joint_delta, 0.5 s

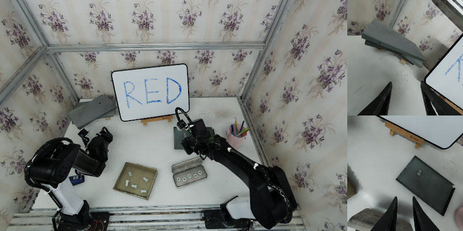R joints 25 78 49 -23 -2 -12, 313 -139 128, 55 32 -77, 60 -79 10, 26. L joints -12 103 23 66 -26 -43, 404 301 95, 94 27 -21, 34 -73 59, 51. Camera -146 -66 863, 65 -2 -76, -2 -100 0

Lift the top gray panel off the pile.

R602593643306491471499 L488554536581404342499
